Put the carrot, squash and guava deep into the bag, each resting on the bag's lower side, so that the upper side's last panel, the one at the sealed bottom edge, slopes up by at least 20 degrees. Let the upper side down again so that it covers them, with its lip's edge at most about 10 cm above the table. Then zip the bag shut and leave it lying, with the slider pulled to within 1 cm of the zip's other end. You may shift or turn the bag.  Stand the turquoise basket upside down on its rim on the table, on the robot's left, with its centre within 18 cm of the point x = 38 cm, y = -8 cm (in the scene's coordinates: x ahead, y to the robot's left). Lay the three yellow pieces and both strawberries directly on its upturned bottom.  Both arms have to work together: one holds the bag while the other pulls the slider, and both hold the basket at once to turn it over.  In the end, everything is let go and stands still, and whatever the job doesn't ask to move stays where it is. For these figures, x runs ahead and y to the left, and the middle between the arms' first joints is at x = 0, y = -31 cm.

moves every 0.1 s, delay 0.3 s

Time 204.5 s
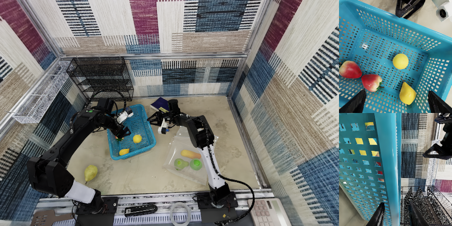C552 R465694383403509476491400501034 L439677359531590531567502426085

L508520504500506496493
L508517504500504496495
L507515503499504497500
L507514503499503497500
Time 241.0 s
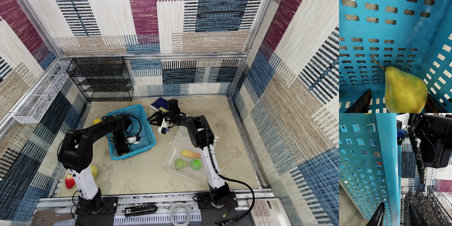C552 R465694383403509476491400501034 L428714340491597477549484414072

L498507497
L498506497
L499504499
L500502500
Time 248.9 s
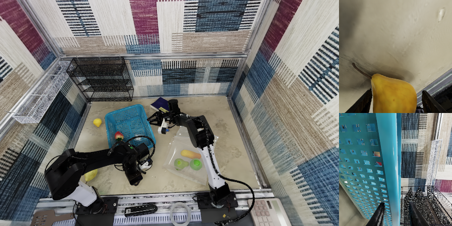C552 R465694383403509476491400501034 L450716301494597475558484421070

L492437503505478506500
L487441503504475509500
L481448514505474510500
L476453523506473509500
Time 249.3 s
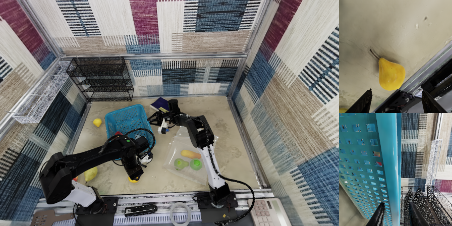C552 R465694383403509476491400501034 L454698305498598479566486426070

L473468526507477507500
L474480525507481506500
L477489522507485505500
L480489524509486503500
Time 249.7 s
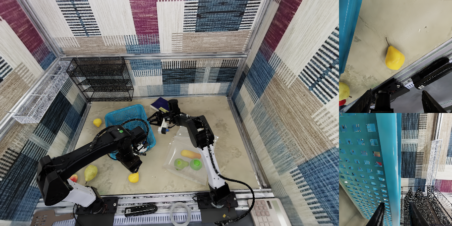C552 R465694383403509476491400501034 L452685309498598482581491442070

L479489533508484504505
L476490540507482507505
L479491536505485507500
L478495535505484508500
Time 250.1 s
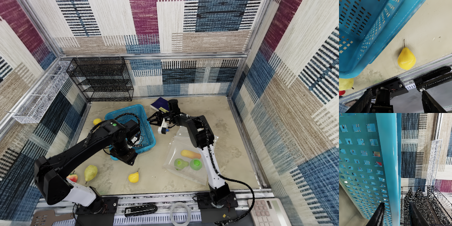C552 R465694383403509476491400501034 L445683316496599486591497458071

L475495535506483507500
L477493532506485506500
L476493535507483506500
L476493538508483507500
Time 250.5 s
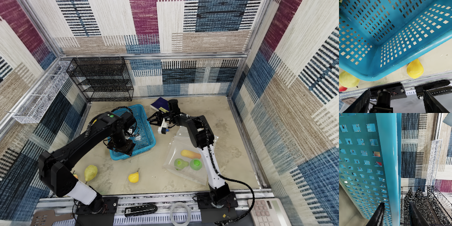C552 R465694383403509476491400501034 L440683328494599488597503475074

L478493533507485506500
L475494536508483507500
L475494538508482507500
L477493535508484506500
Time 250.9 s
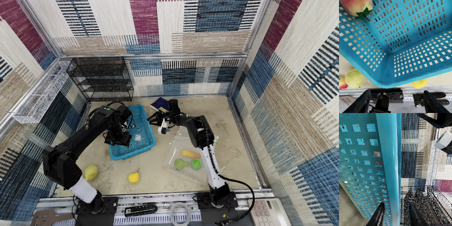C552 R465694383403509476491400501034 L434682338491599490599508492074

L475494537508483507505
L474493538509482507505
L477493534508484506500
L474496535508482507500
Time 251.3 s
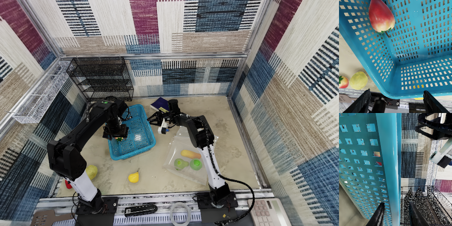C552 R465694383403509476491400501034 L429682347489599493599512508076

L474498534508482507500
L475498533507483507500
L477504526506488506500
L481508520505493505500
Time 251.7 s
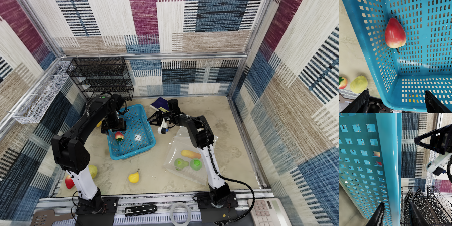C552 R465694383403509476491400501034 L424683356487599496596514523078

L484509516504496504500
L485511514503498504500
L486512512502498504500
L486510510502499504500
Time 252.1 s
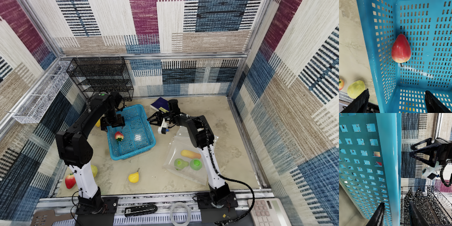C552 R465694383403509476491400501034 L420685364485599497593515535078

L487508510502499504500
L487507509502500504500
L487507509502500504500
L486507508502500504500
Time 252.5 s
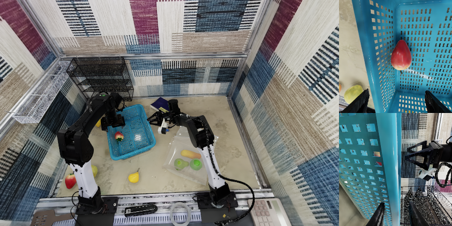C552 R465694383403509476491400501034 L418689366485599497592515536078

L487504507502500504500
L488502506502500504500
L489500505501501504500
L489500504501501504500
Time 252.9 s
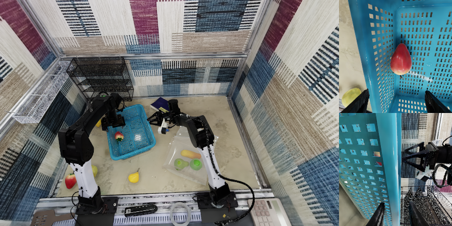C552 R465694383403509476491400501034 L418691367484599498592515537078

L489500503501501504500
L489499503501501504500
L491499503501501503500
L494500502
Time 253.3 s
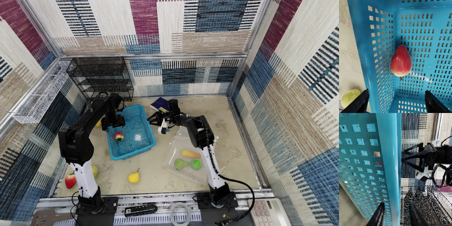C552 R465694383403509476491400501034 L417691367484599498592516537078

L497500501
hold
hold
hold
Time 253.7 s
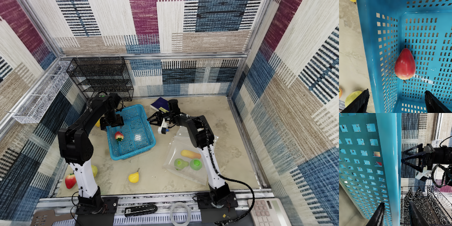C552 R465694383403509476491400501034 L415691368481598499591518537078

hold
L508512499498499505496
L516524498496499509500
L517528498496499511500
L516535497496499511500
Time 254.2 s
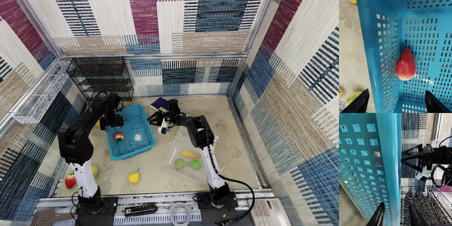C552 R465694383403509476491400501034 L415692368481598499591518536078

L509534498498498509500
L504534499499497508500
L502522502500497506500
L501517503502497504500
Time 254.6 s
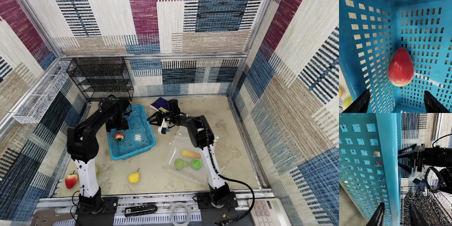C552 R465694383403509476491400501034 L419701367471596494590529533075

L500514502502498503500
L500515500502498502500
L499515500
L499513500
